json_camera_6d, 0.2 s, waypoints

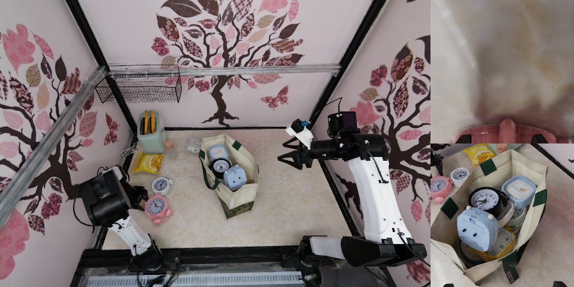R 242 29 641, -73 9 68, 49 -62 61, 70. L -341 295 881, 34 68 65, 25 -73 63, 43. Camera 891, -1 -64 -77
{"right": {"position": [0.242, 0.029, 0.641], "rotation": [-0.477, -0.777, -0.411, 0.489, -0.623, 0.611], "gripper": 0.070}, "left": {"position": [-0.341, 0.295, 0.881], "rotation": [-0.907, 0.047, 0.419, 0.255, -0.730, 0.634], "gripper": 0.043}}

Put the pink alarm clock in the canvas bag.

{"right": {"position": [0.242, 0.029, 0.641], "rotation": [-0.477, -0.777, -0.411, 0.489, -0.623, 0.611], "gripper": 0.070}, "left": {"position": [-0.339, 0.295, 0.886], "rotation": [-0.908, 0.046, 0.417, 0.250, -0.737, 0.627], "gripper": 0.042}}
